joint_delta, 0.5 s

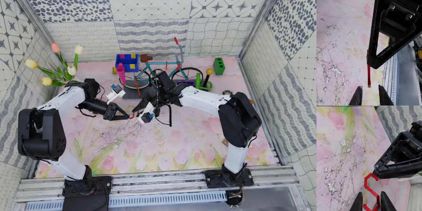R joints 38 106 75 -20 -47 -98, 271 81 158, -15 84 -52, 49 52 70, 21. L joints -7 96 65 -64 58 45, 258 134 154, -16 -85 -50, -67 -28 69, 20. Camera -117 2 858, 51 -2 -86, -5 -100 -1

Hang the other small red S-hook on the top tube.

R500500500500500500479 L474487462586503431499
